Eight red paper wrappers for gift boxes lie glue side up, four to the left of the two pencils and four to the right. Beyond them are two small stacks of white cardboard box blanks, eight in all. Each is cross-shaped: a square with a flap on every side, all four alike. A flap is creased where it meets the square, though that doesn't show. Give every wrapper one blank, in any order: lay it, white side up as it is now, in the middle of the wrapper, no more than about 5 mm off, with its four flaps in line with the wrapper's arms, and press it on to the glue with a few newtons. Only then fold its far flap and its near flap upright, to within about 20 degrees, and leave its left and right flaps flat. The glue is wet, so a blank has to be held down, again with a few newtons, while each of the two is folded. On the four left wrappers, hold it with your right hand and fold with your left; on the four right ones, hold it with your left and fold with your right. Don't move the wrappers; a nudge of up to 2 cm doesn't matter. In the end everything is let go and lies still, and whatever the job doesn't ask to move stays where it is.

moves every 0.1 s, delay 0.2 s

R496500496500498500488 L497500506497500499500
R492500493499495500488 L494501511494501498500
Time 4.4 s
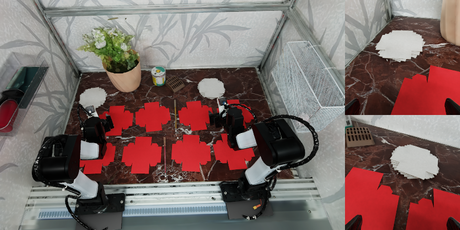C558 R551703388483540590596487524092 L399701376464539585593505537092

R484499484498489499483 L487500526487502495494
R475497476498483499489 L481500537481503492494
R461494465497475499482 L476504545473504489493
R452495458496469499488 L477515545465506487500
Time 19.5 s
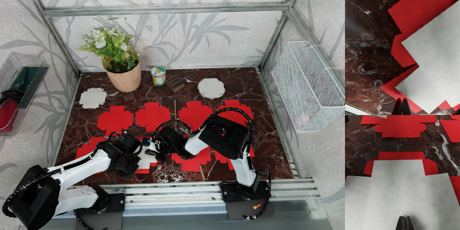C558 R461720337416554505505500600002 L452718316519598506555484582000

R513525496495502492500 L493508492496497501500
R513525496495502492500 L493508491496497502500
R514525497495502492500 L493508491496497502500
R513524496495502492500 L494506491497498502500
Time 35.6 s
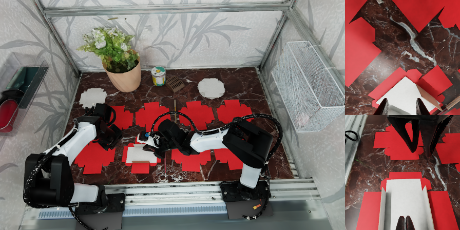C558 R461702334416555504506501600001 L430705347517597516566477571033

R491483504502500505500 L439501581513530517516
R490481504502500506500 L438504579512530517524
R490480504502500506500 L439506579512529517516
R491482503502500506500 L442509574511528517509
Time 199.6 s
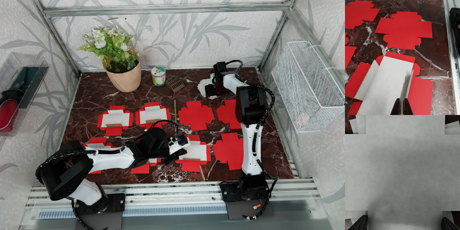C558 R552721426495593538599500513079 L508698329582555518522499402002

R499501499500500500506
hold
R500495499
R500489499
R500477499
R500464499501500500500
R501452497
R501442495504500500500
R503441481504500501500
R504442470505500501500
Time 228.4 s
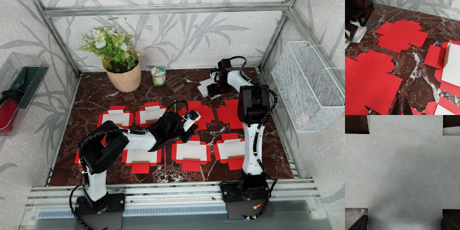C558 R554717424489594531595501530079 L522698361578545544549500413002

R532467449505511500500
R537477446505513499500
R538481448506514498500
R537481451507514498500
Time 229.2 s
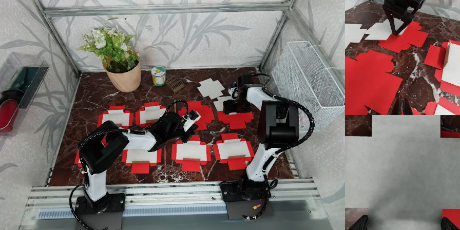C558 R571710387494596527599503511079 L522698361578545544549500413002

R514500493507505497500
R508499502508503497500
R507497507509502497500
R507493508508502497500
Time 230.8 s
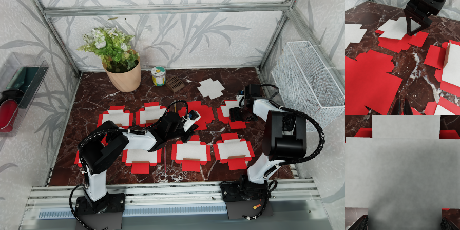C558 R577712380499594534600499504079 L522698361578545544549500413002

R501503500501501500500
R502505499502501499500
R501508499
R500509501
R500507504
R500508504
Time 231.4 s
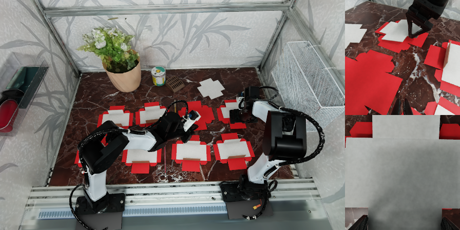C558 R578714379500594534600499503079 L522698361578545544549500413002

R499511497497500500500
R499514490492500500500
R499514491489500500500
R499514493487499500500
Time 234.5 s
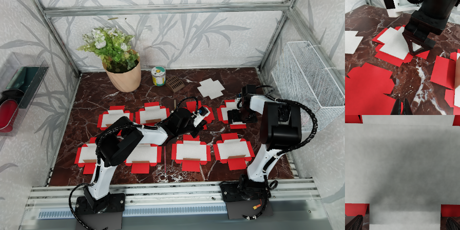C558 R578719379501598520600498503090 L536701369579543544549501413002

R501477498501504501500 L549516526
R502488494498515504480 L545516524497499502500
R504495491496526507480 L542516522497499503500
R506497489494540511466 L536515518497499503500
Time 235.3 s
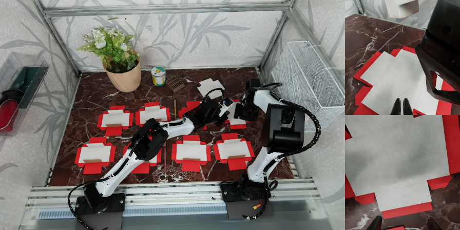C558 R580711377500599515594505468044 L566708387580540545549501413002

R506506483488563518480 L511513504497500504500
R504507486490556516485 L506518501497500504500
R503510489491549514500 L504522500497500504500
R500515493493535510500 L502525498497500503500
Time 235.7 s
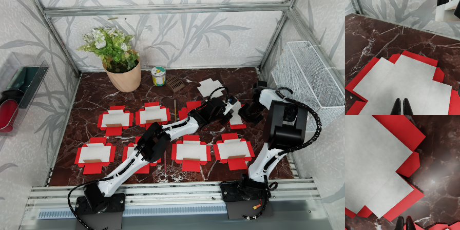C558 R583713373491599507559511420002 L571710390580541545549501413002

R499520494495523507500 L501525498498500502500
R498520498497514504500 L498526496497500503500
R499518501498508503500 L495525494497500504500
R500511503499506502500 L490533491495499506500
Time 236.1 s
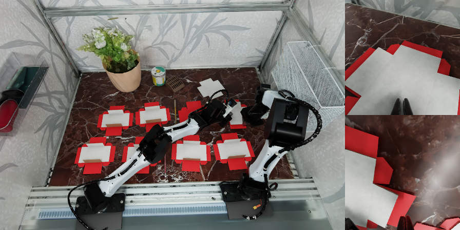C558 R583717372485599505529509405000 L571717390578544544549500413002

R500507501499504501500 L486541489493499509500
R500503500500503501500 L485543487491499511500
L484546487490499513500
R501501499 L484545487490499514500
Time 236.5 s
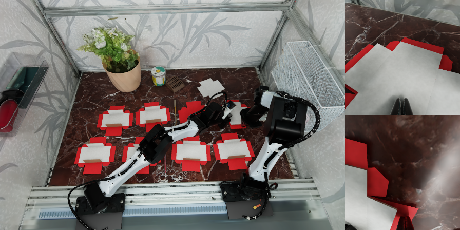C558 R583720372484599504525508403000 L571719389580541545549501413002

R501501498 L484545487489499514500
R500502498 L484545487489500515500
R501501498 L484545487489500515500
R501502498 L484545487489500515500
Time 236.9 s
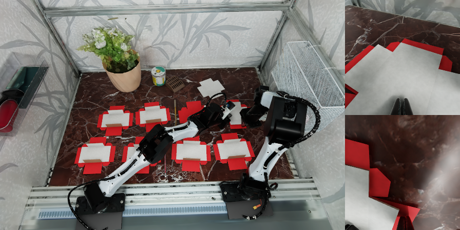C558 R583720373484599505524509403000 L571719389580539546549501413002

R501502497 L484545487489500515500
R500502497 L485544488489500515500
R499501498 L485544488489500515500
L485544488489500515500
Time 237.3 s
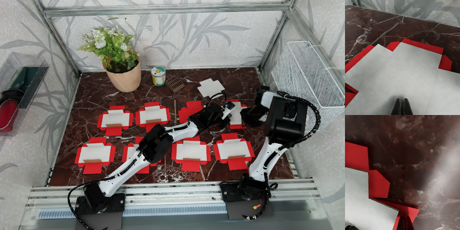C558 R583720373483598505523509403000 L571719389580539545549501413002

L485544488489500515500
L485544488489500515500
R500499505502500500500 L485544488489500515500
R500499511505501501500 L485544488489500515500
R500498513506501501500 L485544488489500515500
R500497513505501501500 L485544488489500515500
R500494511504500501500 L485544488489500515500
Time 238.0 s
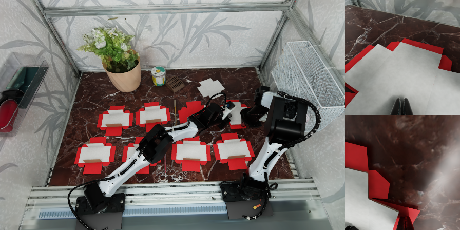C558 R583721373483598507522510403000 L571719389580539545549501413002

R500491511503500501500 L485544488489500515500
R500487514504500501500 L485544488489500515500
R500484517504500501500 L485544488489500515500
R500483519506500502500 L485544488489500515500
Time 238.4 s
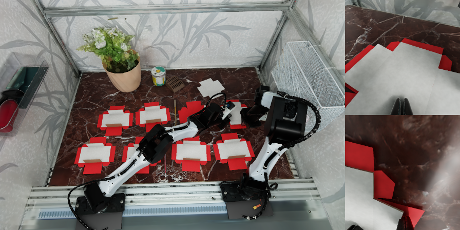C558 R583720374482598507521511403000 L571719389580539545549501413002

R500484522507500502500 L485544488489500515500
R500486522508499501500 L485544488489500515500
R500487522508499501500 L485544488489500515500
R500489521508499501500 L485544488489500515500
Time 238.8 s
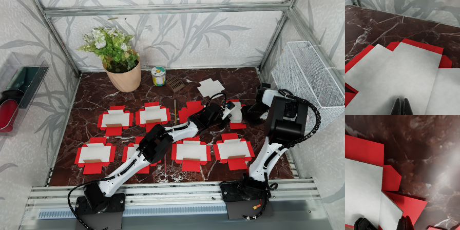C558 R583717375481598507521511403000 L571719389580539545549501413002

R500490520508499501500 L485544488489500515500
R500492518507499500500 L485544488489500515500
R501493514505499500500 L485544488489500515500
R501494512504499499500 L485544488489500515500
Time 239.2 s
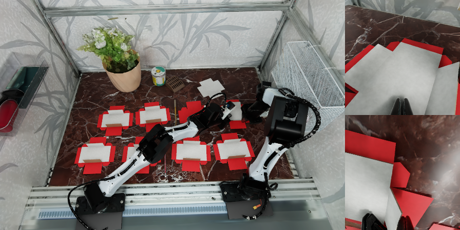C558 R583716377480598509521514403000 L571719389580539545549501413002

R501495510504499499500 L485544488489500515500
R501495509503499499500 L485544488489500515500
R502495509503500499500 L485544488489500515500
R501496508 L485544488489500515500
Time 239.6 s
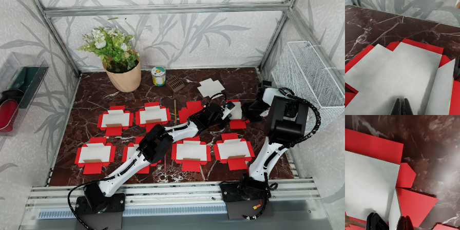C558 R583715378480597511521515403000 L571719389580539545549501413002

R501497506 L485544488489500515500
R500499502 L485544488489500515500
L485544488489500515500
L485544488489500515500
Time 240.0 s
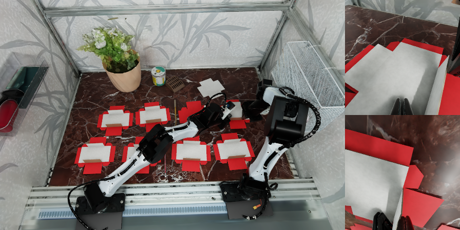C558 R583714380480597513521517404000 L571719389580539545549501413002

L485544488489500515500
R501492499 L485544488489500515500
R501484498 L485544488489500515500
R502483498 L485544488489500515500
R502484497 L485544488489500515500
R502489506500497499500 L485544488489500515500
R503491516500495499500 L485544488489500515500
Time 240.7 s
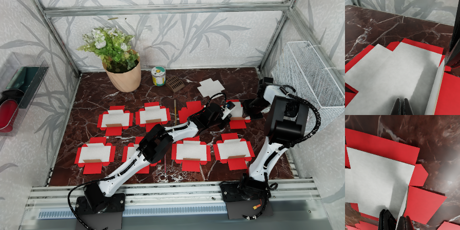C558 R584712382481597514520518404000 L571719389580539545549501413002

R502494536500493497500 L485544488489500515500
R500501547498491497500 L485544488489500515500
R497506553496492495500 L485544488489500515500
R495507554496493493500 L485544488489500515500
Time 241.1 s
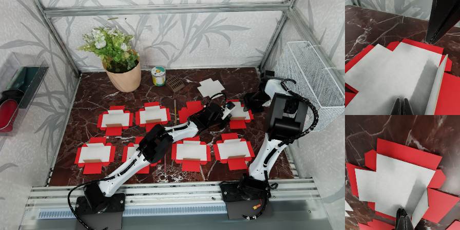C558 R585708391481597517522521405000 L571719389580539545549501413002

R495511546495496492500 L485544488489500515500
R494517538495498491500 L485544488489500515500
R494524518494500491500 L485544488489500515500
R493528503493501492500 L485544488489500515500
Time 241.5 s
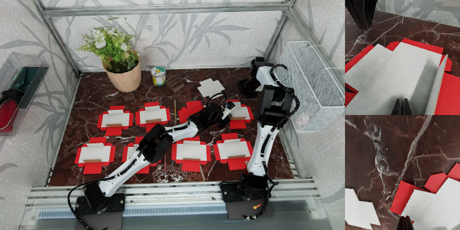C558 R583710414485597518530522407000 L571719389580539545549501413002

R495526492494501494500 L485544488489500515500
R497522491496501496500 L485544488489500515500
R500518488497501497500 L485544488489500515500
R501512488498501497500 L485544488489500515500
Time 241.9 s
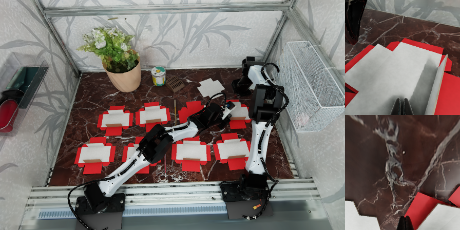C558 R580717417490599514532516407000 L571719389580539545549501413002

R502504492 L485544488489500515500
R502497496 L485544488489500515500
R502497496 L485544488489500515500
R502497496 L485544488489500515500
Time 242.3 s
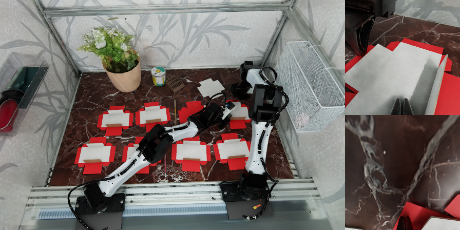C558 R580722415491599512531514406000 L571719389580539545549501413002

R502497496 L485544488489500515500
R502497496 L485544488489500515500
R502497496 L485544488489500515500
R502497496 L485544488489500515500
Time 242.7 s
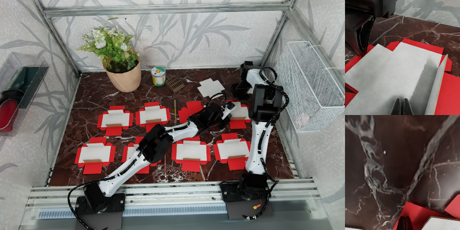C558 R580722415491599512531514406000 L571719389580539545549501413002

R502497497 L485544488489500515500
R502497497 L485544488489500515500
R502497498 L485544488489500515500
R501497498 L485544488489500515500
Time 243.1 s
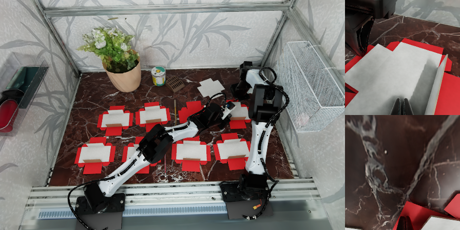C558 R580721415493599513532515406000 L571719389580539545549501413002

R499497499 L485544488489500515500
R499497500 L485544488489500515500
R499497502 L485544488489500515500
R499498502 L485544488489500515500
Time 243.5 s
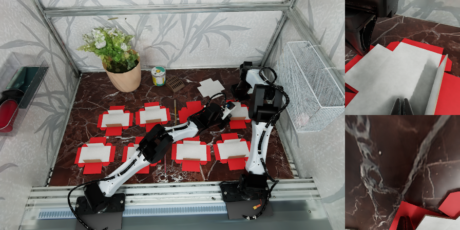C558 R580721414494599511532513406000 L571719389580539545549501413002

R499499503 L485544488489500515500
R499499503 L485544488489500515500
R498499502 L485544488489500515500
R498499502 L485544488489500515500
R499499502 L485544488489500515500
L485544488489500515500
L485544488489500515500
R499499501 L485544488489500515500
L485544488489500515500
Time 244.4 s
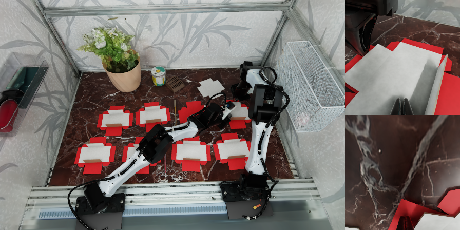C558 R580721414494599511532513406000 L571719389580539545549501413002

L485544488489500515500
R500500496498500500500 L485544488489500515500
R500501490495500500500 L485544488489500515500
R500500489495500500500 L485544488489500515500
R500498489495500499500 L485544488489500515500
R500495488495500499500 L485544488489500515500
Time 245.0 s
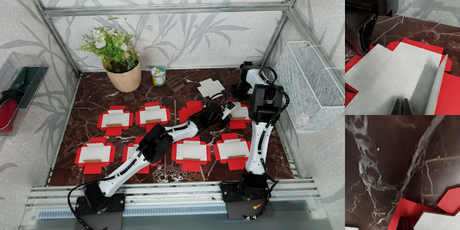C558 R580721413493599511532512406000 L571719389580539545549501413002

R500492487495500499500 L485544488489500515500
R501490484494500499500 L485544488489500515500
R502490483494500499500 L485544488489500515500
R502491481493500499500 L485544488489500515500
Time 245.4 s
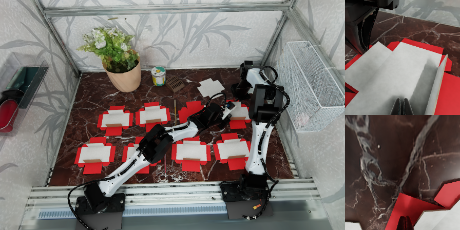C558 R580719412493599510532512406000 L571719389580539545549501413002

R502493481493500499500 L485544488489500515500
R501495483493500498500 L485544488489500515500
R502496486494500498500 L485544488489500515500
R502498489495500498500 L485544488489500515500
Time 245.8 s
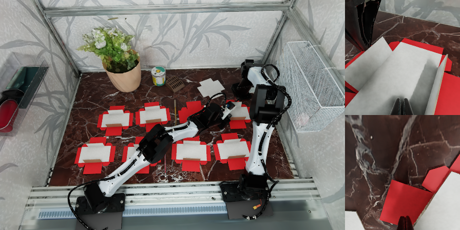C558 R579715409493599507532509406000 L571719389580539545549501413002

R503498491496500498500 L485544488489500515500
R503498495498500498500 L485544488489500515500
R504498498 L485544488489500515500
R504498499 L485544488489500515500
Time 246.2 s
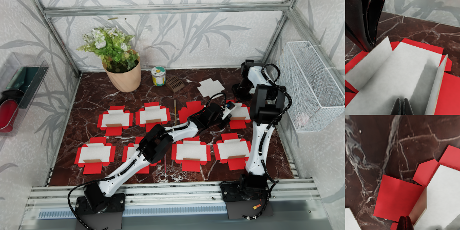C558 R579715407492600504532506405000 L571719389580539545549501413002

R503499499 L485544488489500515500
R503499498 L485544488489500515500
R503500498 L485544488489500515500
R503500498 L485544488489500515500
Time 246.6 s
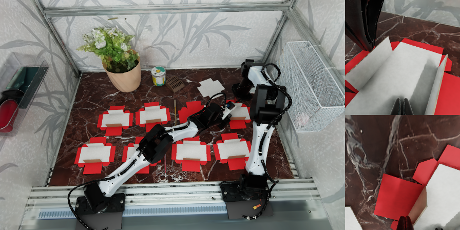C558 R579714407493600504532506405000 L571719389580539545549501413002

R503500499 L485544488489500515500
R502500499 L485544488489500515500
L485544488489500515500
L485544488489500515500
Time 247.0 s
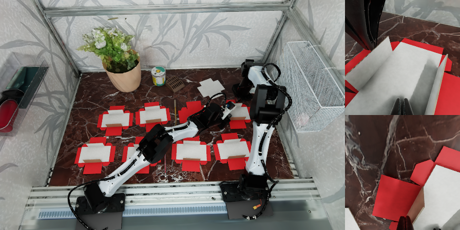C558 R580714406494600503532505405000 L571719389580539545549501413002

L485544488489500515500
L485544488489500515500
R500496503502500500500 L493513494495500506500
R499493506504500500500 L500482499501500498500
R498485511508498500500 L502452501506500492500
R498479516511497500500 L505422504511501485500
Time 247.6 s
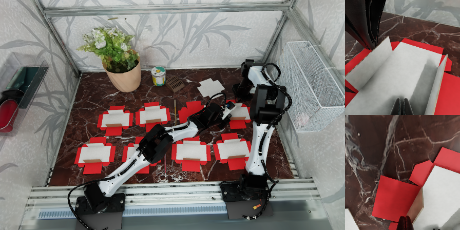C558 R580714406494600503532505405000 L570719389580539545549501413002

R495479519513492499500 L502408502511501485500
R492483521513486498500 L500395501511501484500
R487492519511479497514 L494392499511500485500
R483499517510473495511 L489396498510501486500
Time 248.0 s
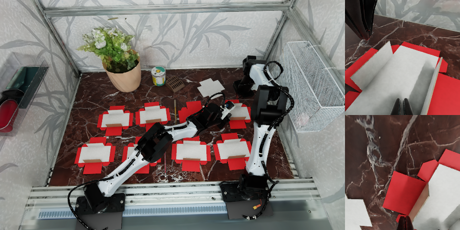C558 R580708409495599511534512407000 L569714388581536546549501413002

R480502516509467493524 L481419497508501489500
R479503516510462491515 L476441497506502492500
R479502518511458490524 L464461499503502496500
R478502519512456489516 L454469501502503498500
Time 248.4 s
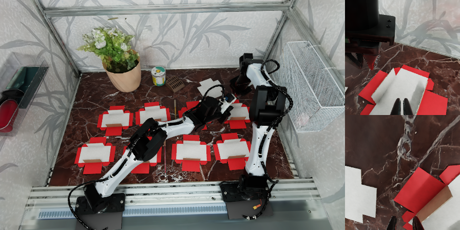C558 R575706414496598519556518419021 L566696386583529547549502413002

R478502520513454488524 L442470499502503500500
R477502521513452488516 L436464498503505499500
R476503521513452488524 L428462496504506500500
R476505522514452488516 L423464494504507501500
